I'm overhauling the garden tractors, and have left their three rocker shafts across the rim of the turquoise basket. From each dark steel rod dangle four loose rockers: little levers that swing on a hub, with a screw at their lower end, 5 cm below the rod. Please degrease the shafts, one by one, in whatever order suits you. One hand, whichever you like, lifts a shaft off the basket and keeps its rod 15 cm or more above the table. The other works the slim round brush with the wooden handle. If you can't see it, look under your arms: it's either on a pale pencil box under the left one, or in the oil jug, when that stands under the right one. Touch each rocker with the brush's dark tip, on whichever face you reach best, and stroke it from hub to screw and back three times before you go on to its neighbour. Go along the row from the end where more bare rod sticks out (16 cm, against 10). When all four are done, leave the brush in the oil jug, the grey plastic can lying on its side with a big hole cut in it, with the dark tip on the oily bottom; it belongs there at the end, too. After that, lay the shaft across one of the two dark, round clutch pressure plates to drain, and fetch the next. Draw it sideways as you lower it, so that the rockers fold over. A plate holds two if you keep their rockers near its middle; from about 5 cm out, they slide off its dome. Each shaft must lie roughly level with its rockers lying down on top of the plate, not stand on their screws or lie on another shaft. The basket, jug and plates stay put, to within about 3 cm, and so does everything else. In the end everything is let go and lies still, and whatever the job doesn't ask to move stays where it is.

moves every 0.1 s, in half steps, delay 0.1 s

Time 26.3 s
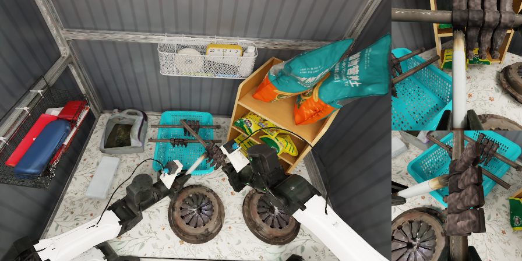C551 R533651324452566558577500564016 L506663328576514564565497424015

hold
hold
hold
L500496498
L498488496502500498490
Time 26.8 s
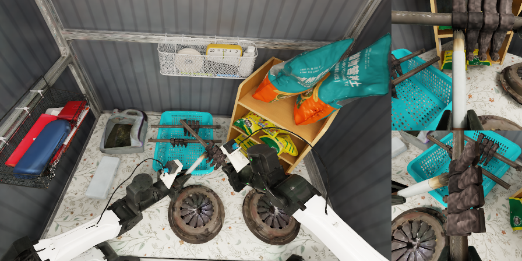C551 R533651324452566558577500564016 L506663329576514564565497424015

L500506500498500502490
L502524502494500504490
L504540506491500509490
L507554508487500511490
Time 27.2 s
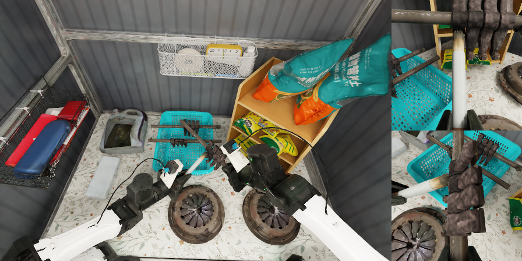C551 R533651324452566558577500564016 L507665329576517563565496424015

L504538504491500509490
L500518502
L496490496502500498490
L494470494508500493490
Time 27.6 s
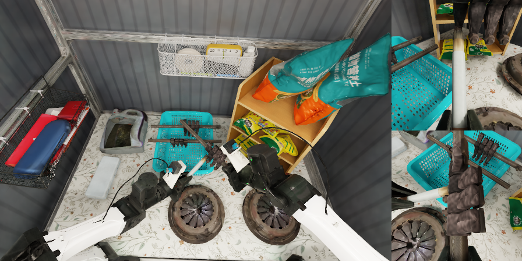C551 R533651324452566558577500564016 L507670330575522563565496424015

L491452491511500489490
L489440489515500487490
L491456491511500491490
L496478494506500496490
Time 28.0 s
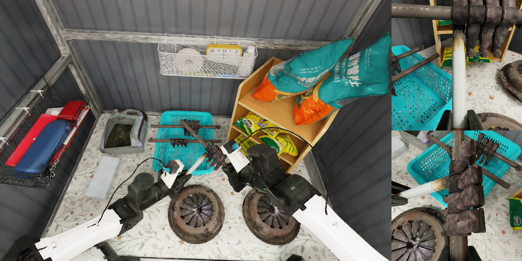C551 R533651324452566557577500564016 L506663328576514564565497424015

L500508500498500500490
L504530504494500504490
L506546506491500509490
L507554508489500511490
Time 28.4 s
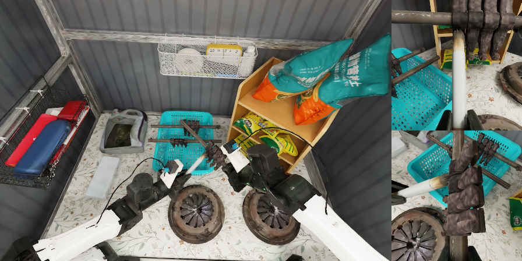C551 R533651324452566557577500564016 L507666329575517563565496424015

L502534504492500507490
L500518502
L496494496502500498490
L494474494506500494490
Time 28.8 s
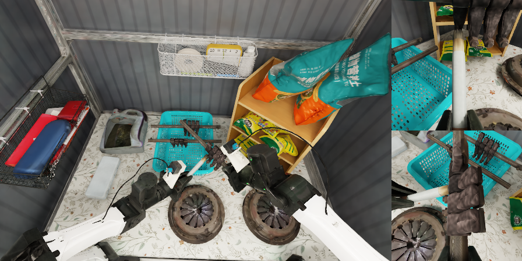C551 R533652324452567557577500564016 L508669330575521563565496424015

L491458491509500491490
L489444489513500489490
L491458491511500491490
L494478494506500496490
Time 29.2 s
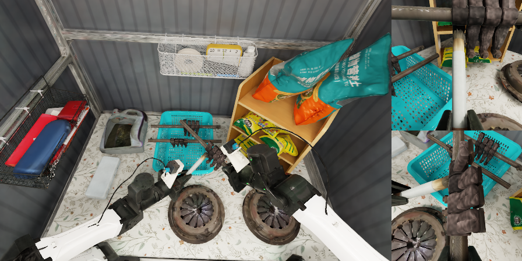C551 R533651324452567557577500564016 L506663328576514564565497424015

L500508500498500500490
L504528504494500504490
L504544506491500509490
L507554508489500511490
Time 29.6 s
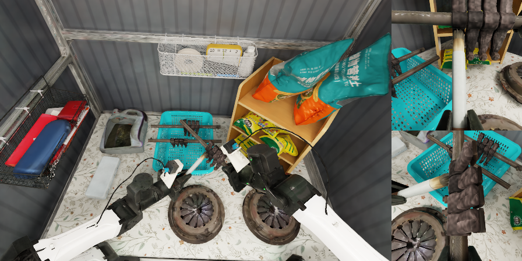C551 R533651324452566557577500564016 L507666329576518563565496424015

L502534504492500507490
L500516502
L496494496502500498490
L494474494506500494490
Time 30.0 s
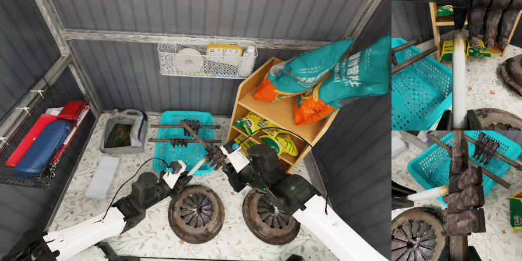C551 R533652324452567557577500564016 L508669330575521563565496424015

L491458491509500491490
L489444489513500489490
L491460491511500491490
L494478494506500496490
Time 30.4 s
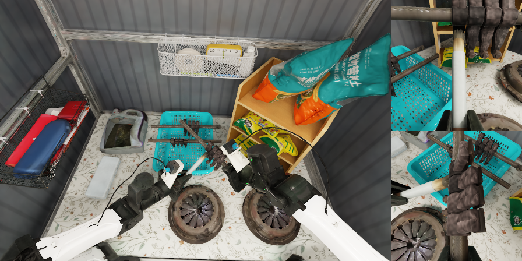C551 R533651324452566557577500564016 L507663328576514564565497424015

L489510491500500500490
L485528485496498502490
L492528476496502502490
L500528470498506502490
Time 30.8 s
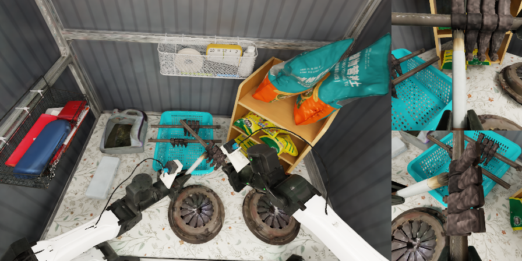C551 R533651324452566557577500564016 L506664327576515563564497424015

L513504477500508500490
L515486487504506498490
L514476499504504496490
L513470507506502496490
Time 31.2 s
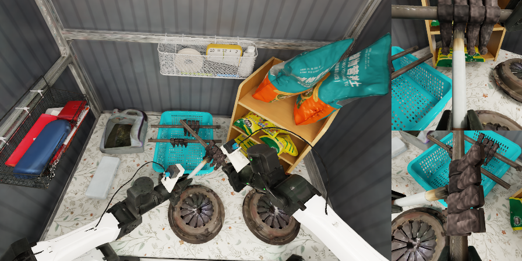C551 R533651324452566557577500564016 L508663325578514560561497421015

L506486506
L502504500500500500490
L498508498
L498508498
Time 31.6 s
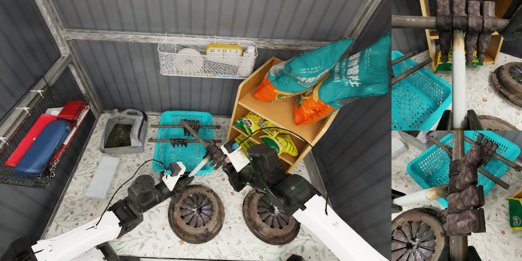C551 R533651325452566558577500564016 L509662325578514561561497421015

L498508498
L498508498
L498508498
L498508498
L498506496
L498506498
L498506498
L500504498
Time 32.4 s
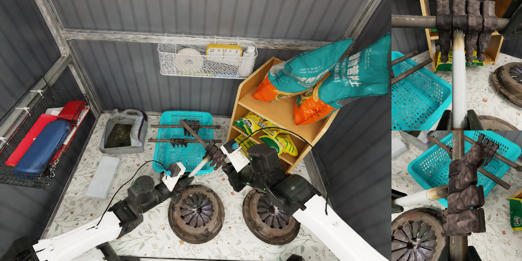C551 R533651324452566557577500564016 L509663325578513561562497421015

L500504498
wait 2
L500498498
L498494498
L500512500496500504490
L504528504492500507490
L506544506489500511490
L509558507485500513490
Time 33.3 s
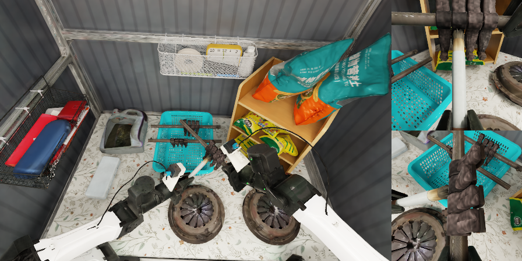C551 R533651324452566557577500564016 L509666326578516560562497421015

L504540504489500509490
L502520502494500506490
L498494498500500500490
L496474496504500496490
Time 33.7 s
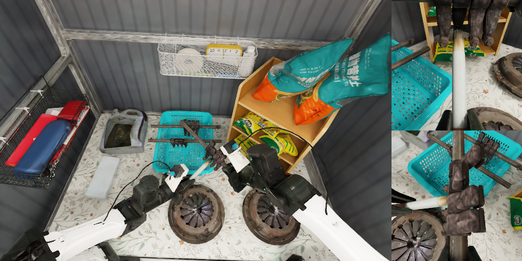C551 R533652324452567557577500564016 L510670326578520560561496421015

L491458493507500491490
L489444491511500489490
L491458493509500491490
L496478496
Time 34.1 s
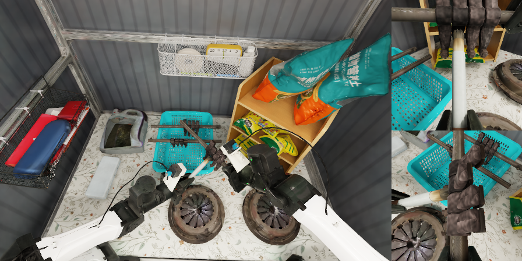C551 R533652324452567557577500564016 L509663325578513561561497421015

L502512502496500504490
L504530504492500507490
L507546508489500511490
L507556508487500513490
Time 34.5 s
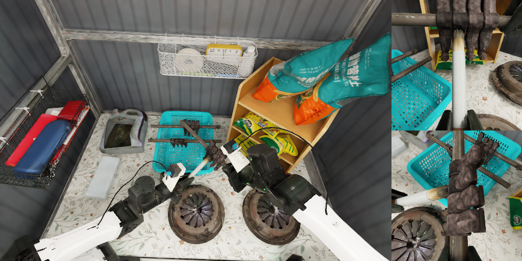C551 R533652324452567557577500564016 L509666326578516560561496421015

L504538506491500509490
L502518502494500504490
L498492498500500500490
L496474494504500496490
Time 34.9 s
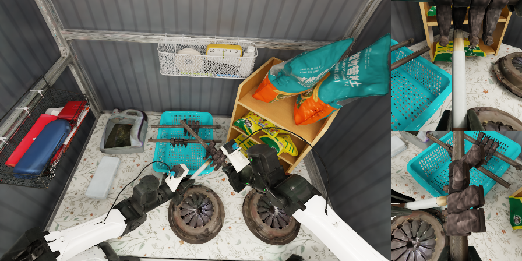C551 R533652324453567557577500564016 L510670326578520560561496421015

L491456493507500491490
L489444491511500489490
L493458492509500491490
L496478496
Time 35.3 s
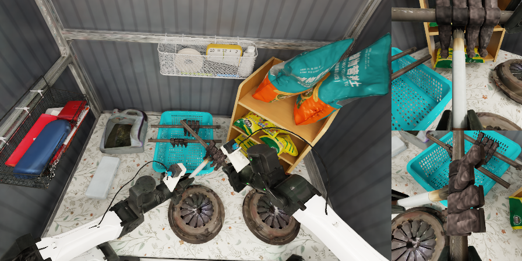C551 R533652324453567557577500564016 L509663325579513561561497421015

L502512502496500504490
L504530504492500507490
L507546508489500511490
L507556508487500513490
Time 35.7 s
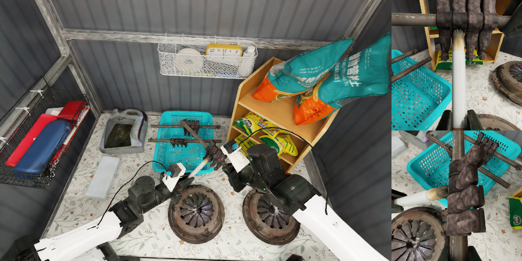C551 R533652324453567558577500564016 L509666326578516560561496421015

L504538506491500509490
L502520502494500504490
L498492498500500500490
L496474494504500496490
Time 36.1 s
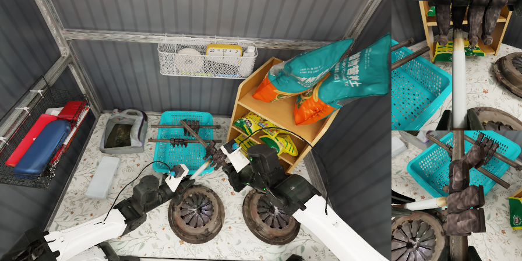C551 R533651324452567558577500564016 L510670326578520559561496421015

L491458493507500491490
L489444491511500489490
L493460492509500491490
L496478496
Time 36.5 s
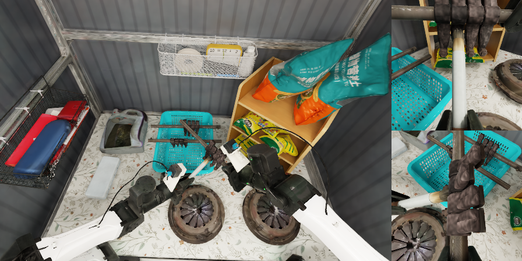C551 R533651324452566558577500564016 L509663325579513560561497421015

L491512493498500502490
L485532487494498504490
L495528478494502504490
L506512474498506502490
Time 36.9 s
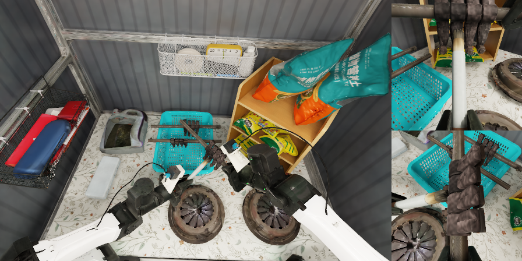C551 R533651324452566558577500564016 L508667323578516560561496421015

L519480485504508498490
L520464495506506496490
L518460507506502494490
L519454513506502494490
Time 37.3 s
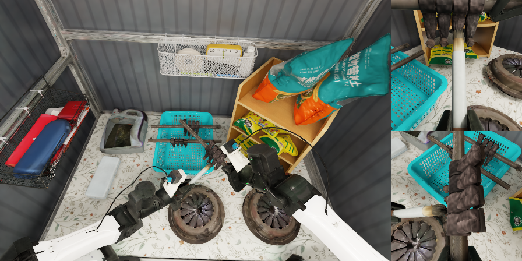C551 R533651324452566558577500564016 L510666321581515557558497419015

L515470511
L506484506502500498490
L504494502500500500490
L502492502
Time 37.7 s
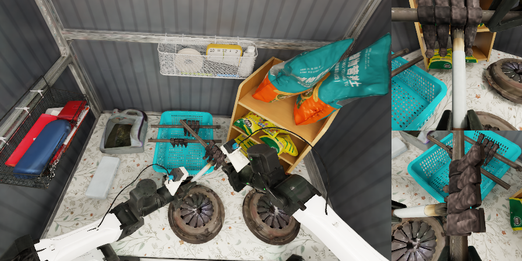C551 R533651324452566558577500564016 L511665322581514557558497419015

L502492502
L502492502
L502492502
L502492502
L502492502
L502492502
L502492502
L502492502
L502496500
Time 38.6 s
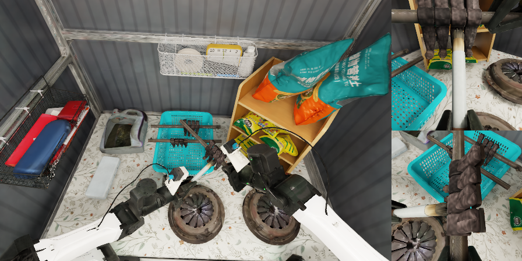C551 R533651324452566558577500564016 L512664322581514557558497418015

hold
hold
hold
hold
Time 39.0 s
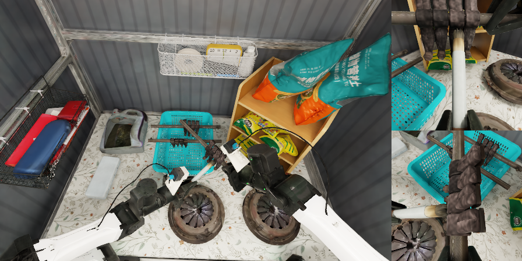C551 R533651324452566558577500564016 L512664321581514556557497418015

L498492500502500498490
L496484498504500496490
L498500502500500500490
L502518506496498504490
L505538508491498509490
L507552510489498513490
L504540506491500509490
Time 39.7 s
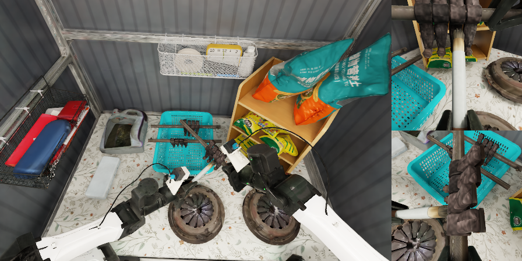C551 R533651324452566558577500564016 L513667322581518556558496418015

L500522504494500504490
L496494498502500498490
L494474496506500494490
L490458495509498491490
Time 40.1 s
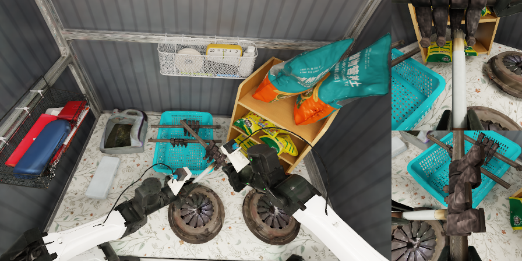C551 R533651324452567557577500564016 L513669322580520556558496418015

L487446493511498487490
L492462495509500491490
L496482496504500496490
L500514502498500502490
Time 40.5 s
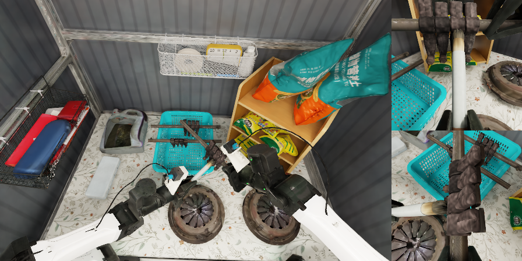C551 R533651324452567557577500564016 L512662321581513557558497418015

L504530506494500506490
L507546508491500511490
L507558510487500513490
L504540506491500509490
